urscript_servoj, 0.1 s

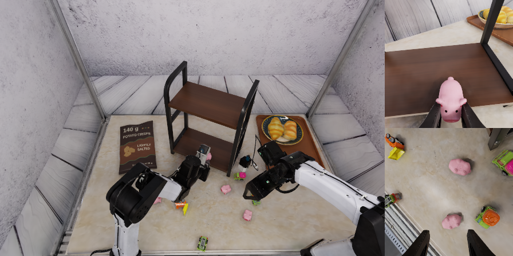R joints 25 81 58 -56 -22 -10, 227 -130 119, 3 42 -91, 61 -73 -32, 46. L joints -37 110 44 41 -6 -2, 399 27 77, 79 -47 -40, -52 -85 -2, 21. Camera -147 86 893, 67 0 -74, -1 -100 0
servoj([0.4417, 1.4087, 1.0183, -0.9691, -0.3853, -0.1786]) # right
rq_move(119) # right
servoj([-0.6475, 1.9115, 0.7714, 0.7218, -0.1000, -0.0313]) # left
rq_move(192) # left

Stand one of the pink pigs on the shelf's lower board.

servoj([0.4481, 1.5385, 1.1105, -1.0827, -0.2228, 0.0070]) # right
rq_move(118) # right
servoj([-0.6502, 2.0255, 0.8746, 0.7889, -0.1765, -0.0739]) # left
rq_move(202) # left
